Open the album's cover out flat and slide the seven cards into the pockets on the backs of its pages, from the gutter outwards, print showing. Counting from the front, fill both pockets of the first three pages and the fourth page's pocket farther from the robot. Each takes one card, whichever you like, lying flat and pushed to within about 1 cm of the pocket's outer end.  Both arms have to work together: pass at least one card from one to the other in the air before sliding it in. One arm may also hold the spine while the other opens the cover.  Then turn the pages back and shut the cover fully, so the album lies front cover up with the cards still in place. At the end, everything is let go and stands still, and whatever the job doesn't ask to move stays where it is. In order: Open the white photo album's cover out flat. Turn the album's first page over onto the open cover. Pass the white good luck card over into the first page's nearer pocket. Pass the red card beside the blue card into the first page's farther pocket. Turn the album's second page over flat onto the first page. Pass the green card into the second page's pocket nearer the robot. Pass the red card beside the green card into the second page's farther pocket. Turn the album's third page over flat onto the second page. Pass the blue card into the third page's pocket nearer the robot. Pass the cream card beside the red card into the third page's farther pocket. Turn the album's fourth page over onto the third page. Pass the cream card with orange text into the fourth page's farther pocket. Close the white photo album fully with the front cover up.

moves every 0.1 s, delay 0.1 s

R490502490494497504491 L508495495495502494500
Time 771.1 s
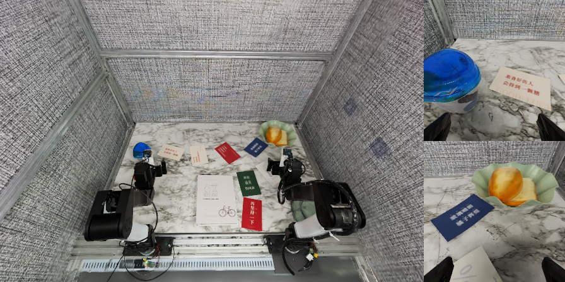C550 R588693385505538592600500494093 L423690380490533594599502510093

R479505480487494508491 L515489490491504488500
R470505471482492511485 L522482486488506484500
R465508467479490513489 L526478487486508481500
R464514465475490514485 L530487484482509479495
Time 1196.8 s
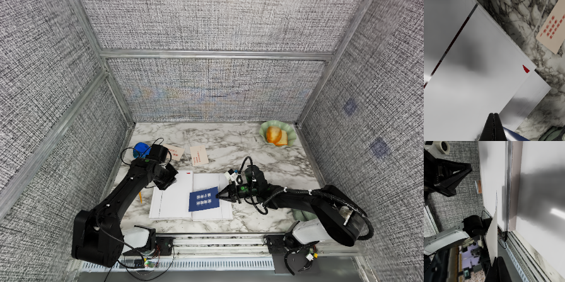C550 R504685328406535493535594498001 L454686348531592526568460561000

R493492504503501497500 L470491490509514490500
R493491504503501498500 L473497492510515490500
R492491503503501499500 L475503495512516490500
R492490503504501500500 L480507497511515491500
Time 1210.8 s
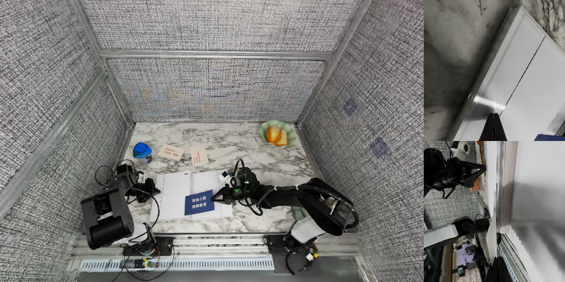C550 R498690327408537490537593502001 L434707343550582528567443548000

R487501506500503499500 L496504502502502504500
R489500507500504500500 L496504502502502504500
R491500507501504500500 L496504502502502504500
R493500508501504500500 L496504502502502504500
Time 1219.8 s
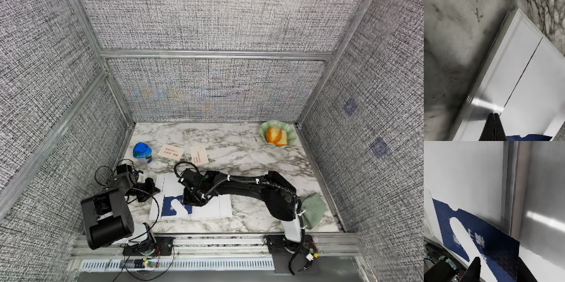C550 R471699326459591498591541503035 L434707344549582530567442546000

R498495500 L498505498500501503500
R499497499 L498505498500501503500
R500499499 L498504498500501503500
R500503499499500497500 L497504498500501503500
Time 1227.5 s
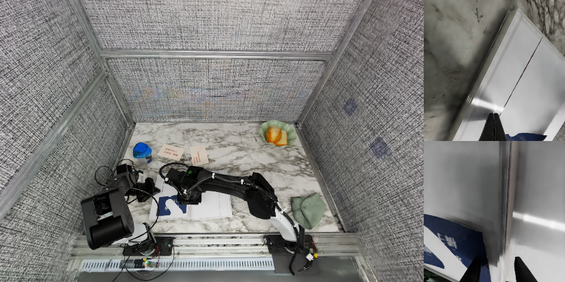C550 R471701328486599500599514503035 L434707344549582530567442546000

R502509497499501497500 L498505498500501503500
R502509497499501497500 L498505498500501503500
R502509497499501497500 L497504498500501503500
R502509497 L497505498500501503500
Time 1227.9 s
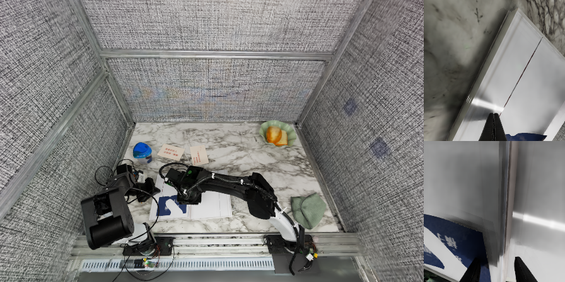C550 R471701328487599500599513503035 L434707344549582530567442546000

R502509497 L498505498500501503500
R502509497 L498505498500501503500
R502508497 L498505498500501503500
R502508497 L498504498500501503500
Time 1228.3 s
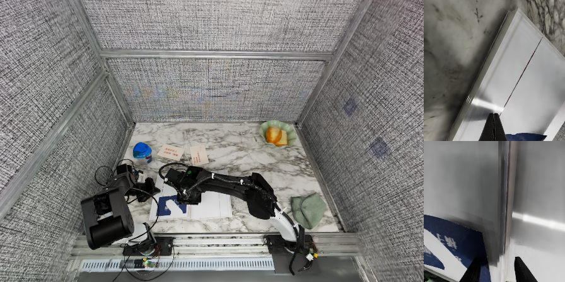C550 R471701328487599500599513502035 L434707344549582530567442546000

R502508497 L497504498500501503500
R502508498 L497504498500501503500
R502508497 L498504498500501503500
R501508497 L497505498500501503500
R500509498 L497504498500501503500
R499509498 L498504498500501503500
R497509497 L498504498500501503500
R497508497 L498504498500501503500
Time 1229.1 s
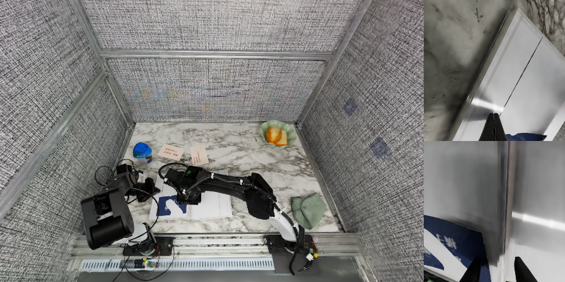C550 R471701328488599500599512502035 L434707344549582530567442546000

R497508497499500500500 L497505498500501503500
R497503498 L498505498500501503500
R496499498499500502500 L498504498500501503500
R497494498 L499492499500501502500
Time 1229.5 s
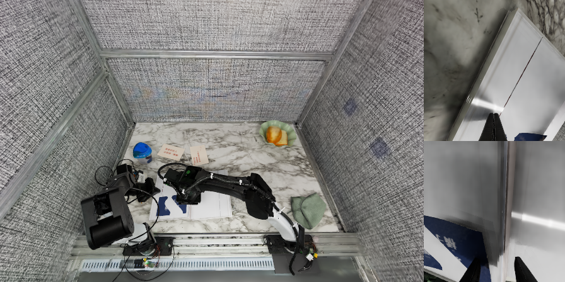C550 R471701328489599500599511502035 L434707344549582530567442546000

R497488498 L500480499500500500500
R499479498 L500463500
R499469499 L500446501
R511467507500498503500 L500443505503500500500
R521467517500497503500 L503449503503500499500
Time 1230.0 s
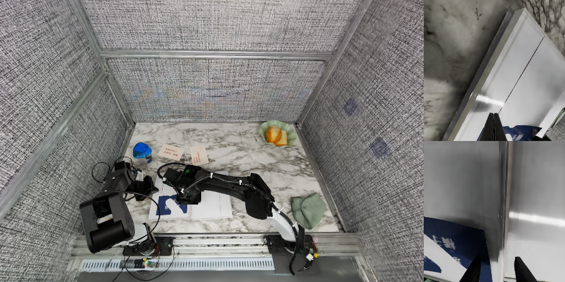C550 R472700327491600499600509502035 L432700344547584528569445548000

R533470524500495502500 L505459498
R531470522501496503500 L506468497501500497500
R532466525502495504500 L513472509502502500514
R529462525502494506500 L521476520502504504510
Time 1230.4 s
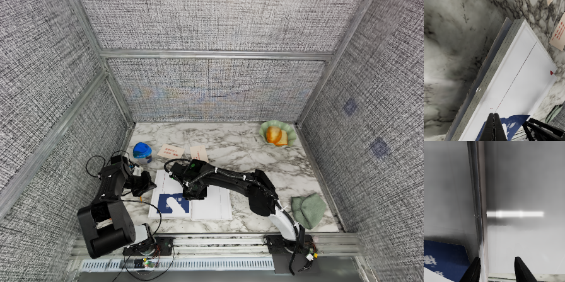C550 R481699332496600497600504504035 L433692344547584526569446548002

R532460527503493507500 L528477529502505507507
R526463521503494507500 L519480527502502505500
R529467523502494506506 L517483529502499505510
R530469524503493506506 L518484531503499506510
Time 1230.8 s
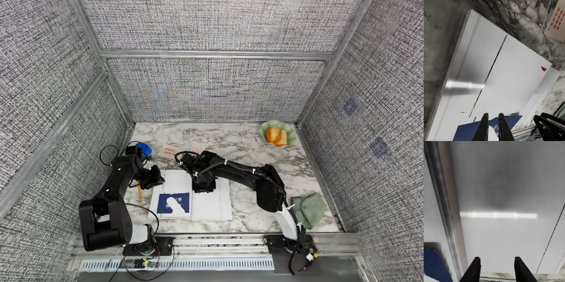C550 R490696339496600497600504507036 L441690349544588519577453543013

R535471526502492505500 L523483536503502508506
R528471521503493506500 L519483531504501506500
R528472523503493506500 L517485531504500506509
R530474522503493506500 L519488530503500506509
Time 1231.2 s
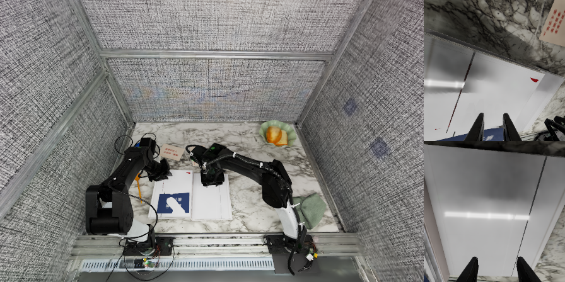C550 R500694347498600496599502511041 L447690356537592514582461541023

R535476525504492505500 L524489535502502507505
R528476521504493506500 L520488529503502504500
R529476523504493506500 L519490529503501505510
R529476525505493506500 L520491528503502505510
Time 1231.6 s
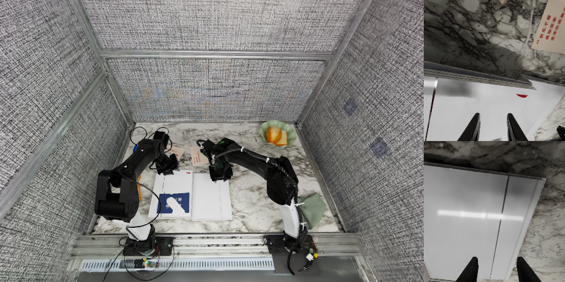C550 R510695353500600495599501516041 L454692364530595510587469538031

R534477527505492505500 L525492533502503507505
R528477523505494505500 L521491526502503504500
R529479523506493505500 L519493524501502505507
R531481523506492505500 L519495524501502505507
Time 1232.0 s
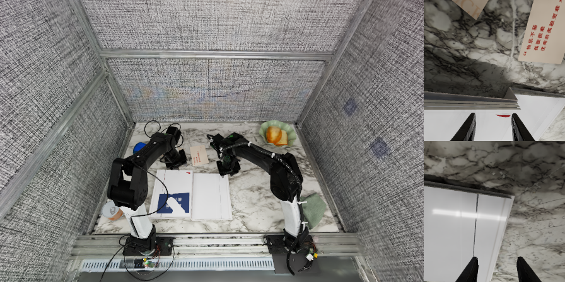C550 R519695360500600494598501520041 L461695372523597508591476533040

R535483526506492504500 L524497529500503507500
R527480525507493505500 L521496522500503505500
R528483527508493505500 L519497520500502505500
R528487526507492504500 L517499520499502506500
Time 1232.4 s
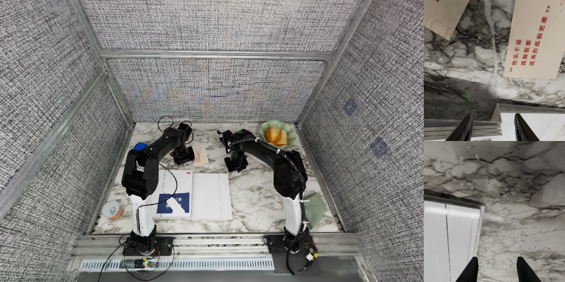C550 R529696366501600493597500524041 L468698379515599505594484529045

R531491527507492504500 L520501524500503506500
R526490525507494503500 L519501519500503505500
R525492523506494503500 L515499514499503505500
R520492520506494503500 L512495513499502504500
